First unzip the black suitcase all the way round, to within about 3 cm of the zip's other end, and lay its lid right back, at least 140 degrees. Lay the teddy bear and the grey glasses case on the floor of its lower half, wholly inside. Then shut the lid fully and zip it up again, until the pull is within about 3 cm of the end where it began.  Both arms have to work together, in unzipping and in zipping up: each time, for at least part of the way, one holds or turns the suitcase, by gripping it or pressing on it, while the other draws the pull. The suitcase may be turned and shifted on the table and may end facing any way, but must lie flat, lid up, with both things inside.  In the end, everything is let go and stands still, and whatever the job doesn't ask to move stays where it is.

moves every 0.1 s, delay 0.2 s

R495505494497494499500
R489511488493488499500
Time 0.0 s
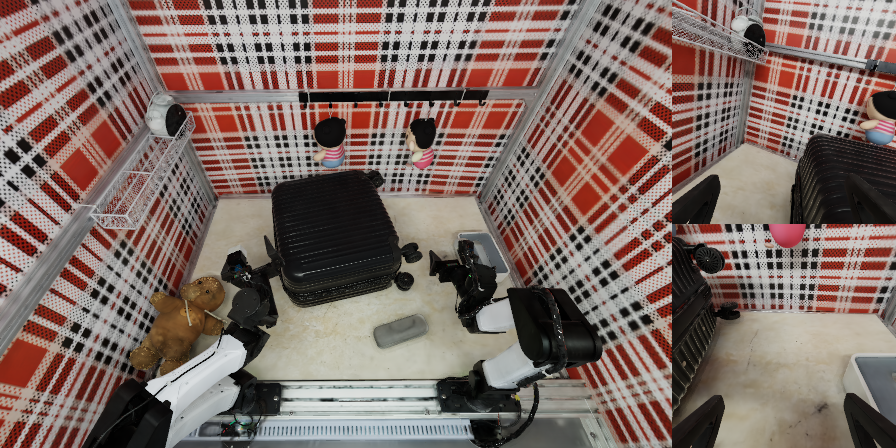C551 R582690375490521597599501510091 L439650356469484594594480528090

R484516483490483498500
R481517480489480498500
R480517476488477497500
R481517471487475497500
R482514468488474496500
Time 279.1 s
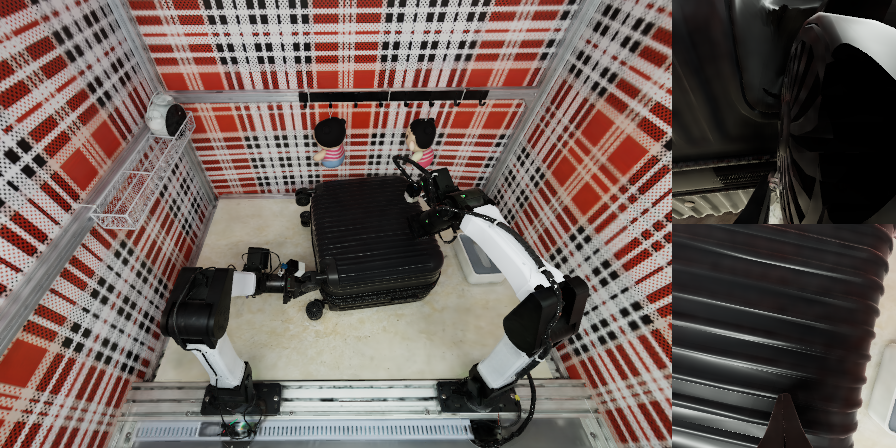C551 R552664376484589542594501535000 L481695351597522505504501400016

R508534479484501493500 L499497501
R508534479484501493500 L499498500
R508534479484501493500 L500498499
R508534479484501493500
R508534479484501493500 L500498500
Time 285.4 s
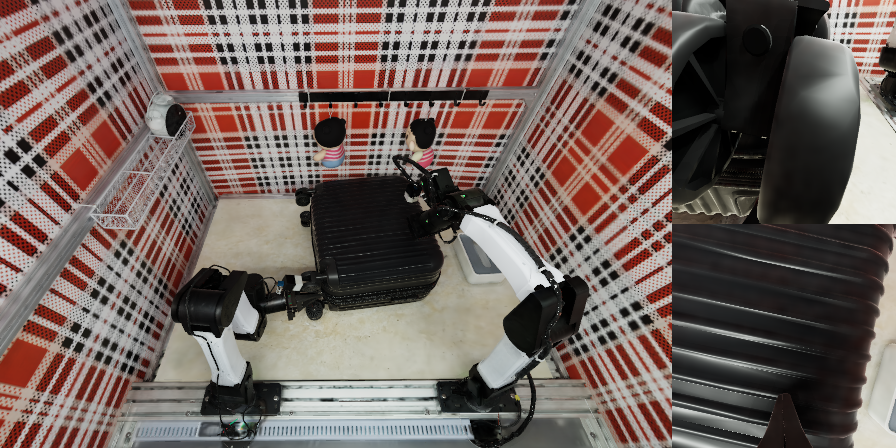C551 R552664376484589542594501535000 L482695343597510522522500402008

R508534479484501493500 L501499501501497499492
R508534479484501493500
R508534479484501493500
R508534479484501493500
R508534479484501493500
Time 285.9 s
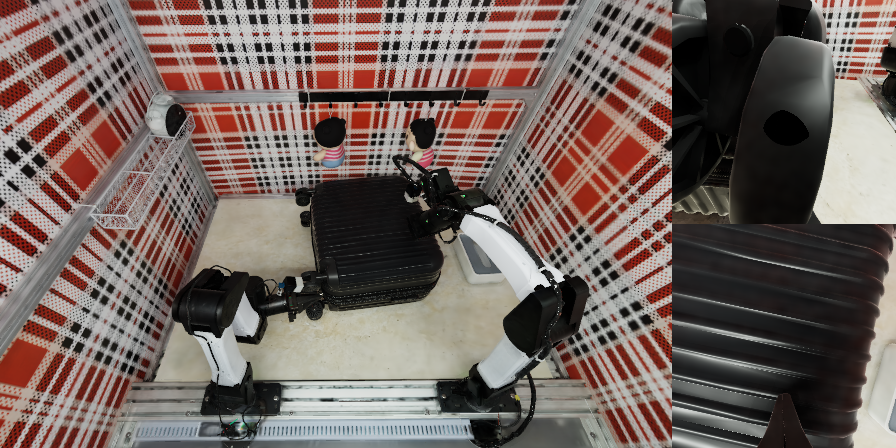C551 R552664376484589542594501535000 L483695342597509523523500403008

R508534479484501493500 L500499502
R508534479484501493500 L500499502
R508534479484501493500 L500499502
R508534479484501493500 L499499502
R508534479484501493500 L499499502
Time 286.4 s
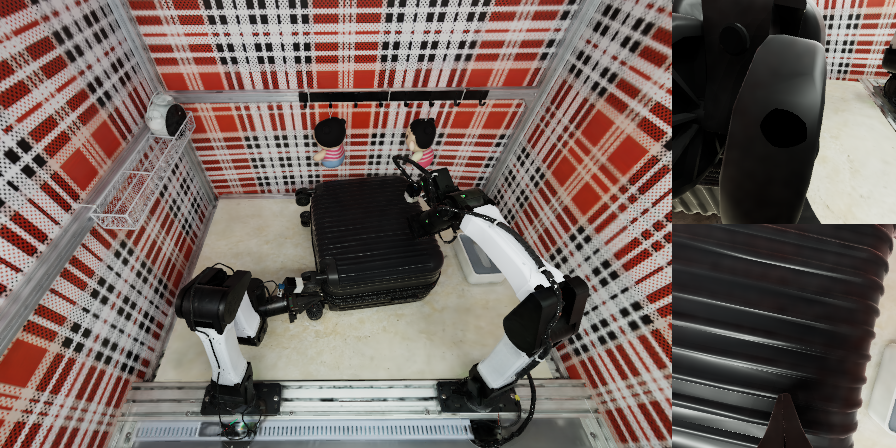C551 R552664376484589542594501535000 L483695342597509524524500403008

R508534479484501493500 L499499502
R508534479484501493500 L499501505499493502492
R508534479484501493500 L499503507498487503492
R508534479484501493500 L499504505497484505492
R508534479484501493500 L498506506496482506492
R508534479484501493500 L496507507495482507492
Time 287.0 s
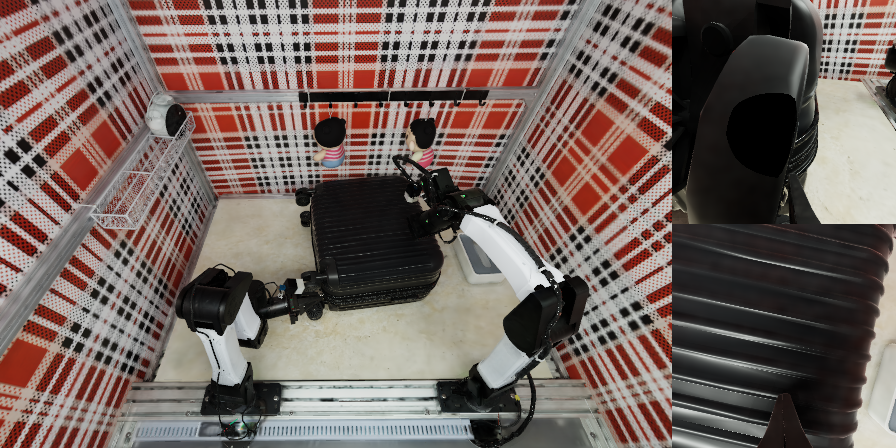C551 R552664376484589542594501535000 L484695341596510528528500404008

R508534479484501493500 L495508508495482507492
R508534479484501493500 L494509509494483507492
R508534479484501493500 L493509508494483507492
R508534479484501493500 L493510508494484508492
R508534479484501493500 L493511508494484508492
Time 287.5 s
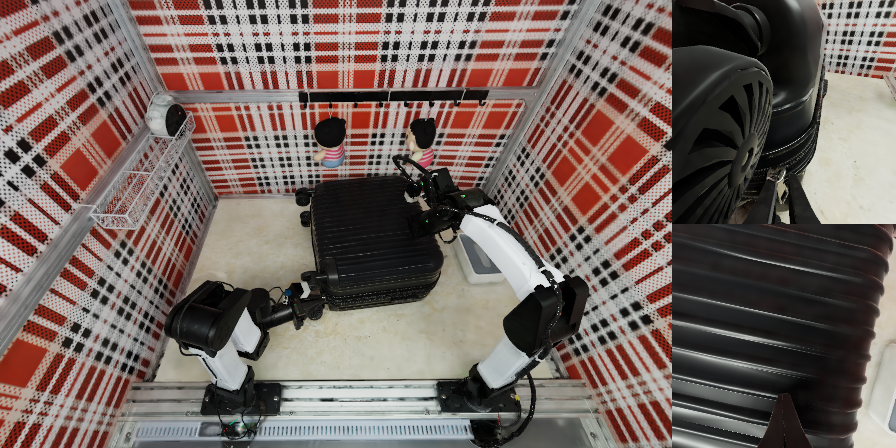C551 R552664376484589542594501535000 L485695339590516540541500409008

R508534479484501493500 L493511507494485508492
R508534479484501493500 L493511507494485508492
R508534479484501493500 L492512508494485508493
R508534479484501493500 L491512508494485508493
R508534479484501493500 L490513508494484509493
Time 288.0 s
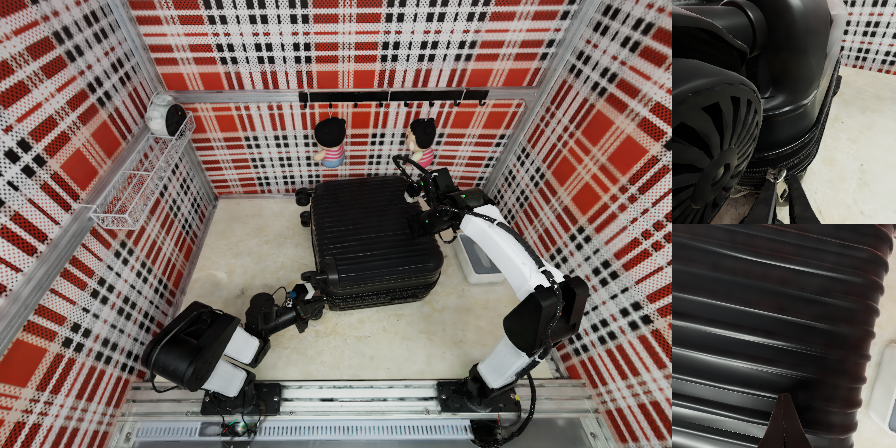C551 R552664376484589542594501535000 L486694338584522549550499414008

R508534479484501493500 L489513508493483509493
R508534479484501493500 L488514508493481509493
R508534479484501493500 L488514508492481509493
R508534479484501493500 L488513508492481509493
R508534479484501493500 L487512509492481509493
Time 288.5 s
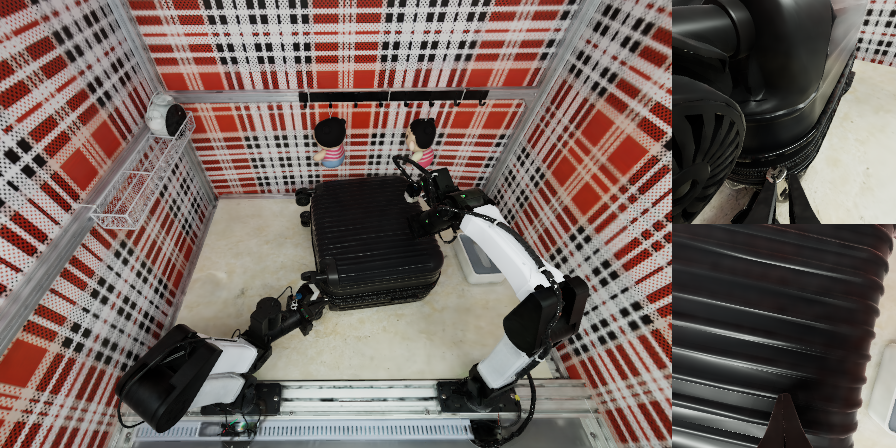C551 R552664376484589542594501535000 L487694337577528557559500420008

R508534479484501493500 L489511508493481509493
R508534479484501493500 L490509508493481508493
R508534479484501493500 L491506508494481507493
R508534479484501493500 L492504509496482505493
R508534479484501493500 L493504508497485505493
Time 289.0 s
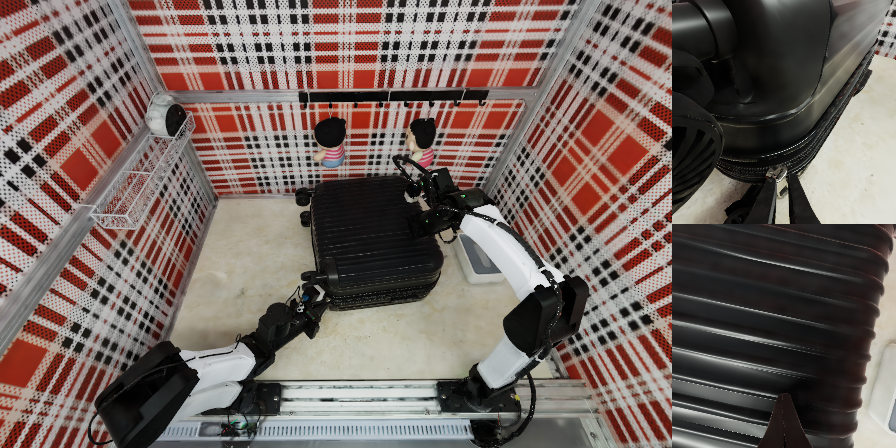C551 R552664376484589542594501535000 L488694336568534565569500427008

R508534479484501493500 L493503507498488504493
R508534479484501493500 L495503506498490503493
R508534479484501493500 L496503505499492503493
R508534479484501493500 L498503504499494503493
R508534479484501493500 L497503505499494503493
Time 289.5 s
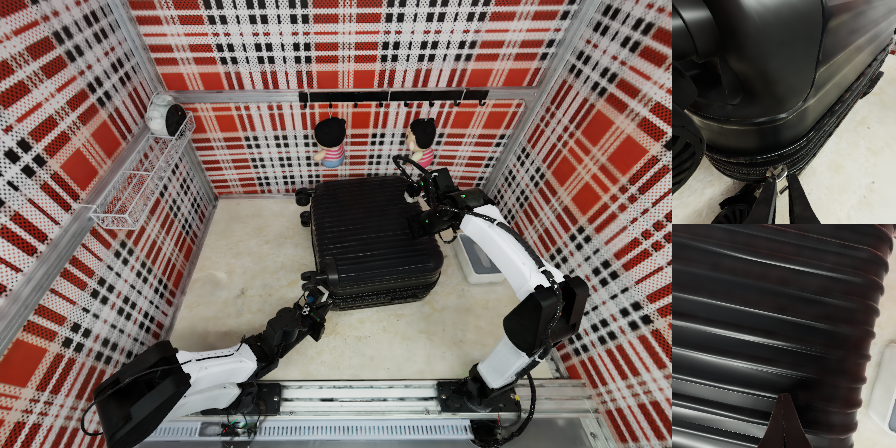C551 R552664376484589542594501535000 L490694335563535569574500433008

R508534479484501493500 L496503505499495503493
R508534479484501493500 L495503505499495503493
R508534479484501493500 L495503505499495503493
R508534479484501493500 L495503505499496503493
R508534479484501493500 L495503506499495503493
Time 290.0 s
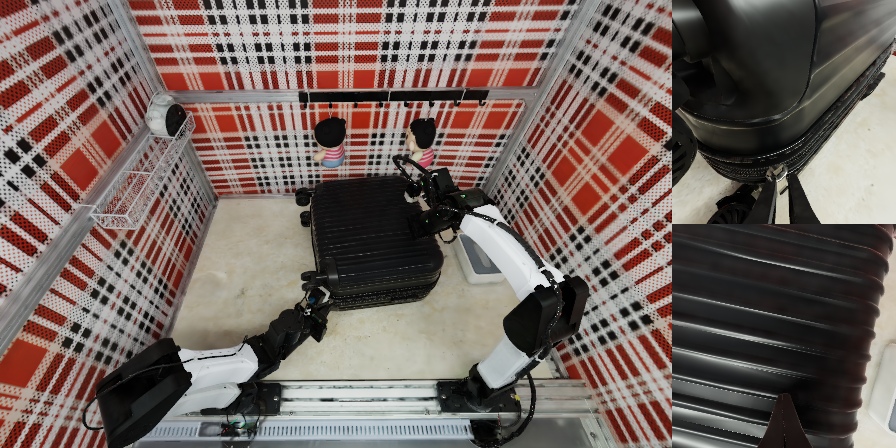C551 R552664376484589542594501535000 L490694335562535570575500434008

R508534479484501493500 L495503505499496503493
R508534479484501493500 L496503504499497503493
R508534479484501493500 L496503504499497503493
R508534479484501493500 L496503504499497503493
R508534479484501493500 L498502503501499501493
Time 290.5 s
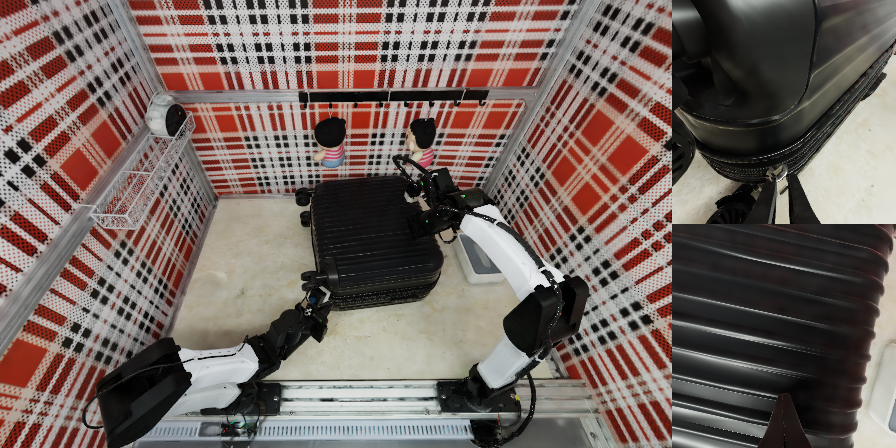C551 R552664376484589542594501535000 L490694335562535570575500434008

R508534479484501493500 L500501502502500500493
R508534479484501493500 L500500502502500500514
R508534479484501493500 L500500502502500500509
R508534479484501493500 L499500502501500501506
R508534479484501493500
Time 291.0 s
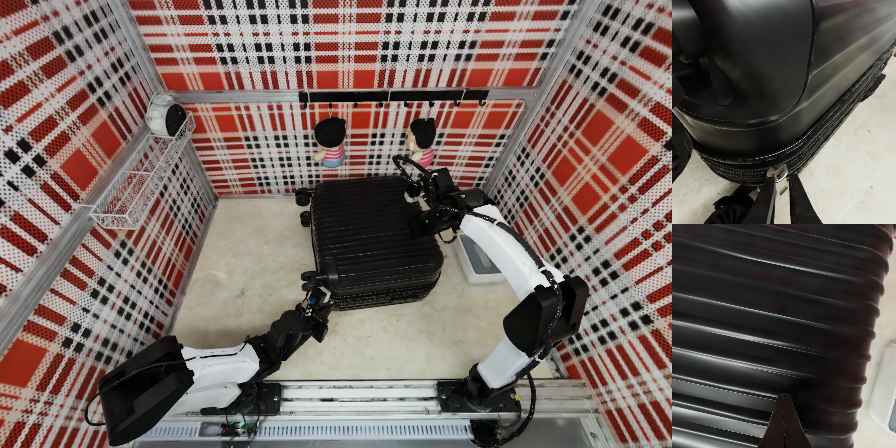C551 R552664376484589542594501535000 L490694336560535572577499436018

R508534479484501493500 L501500499501503502500
R508534479484501493500 L501501498502503502500
R508534479484501493500 L501500498502503502500
R508534479484501493500 L502501499501503502500
R508534479484501493500 L502501500501503502500
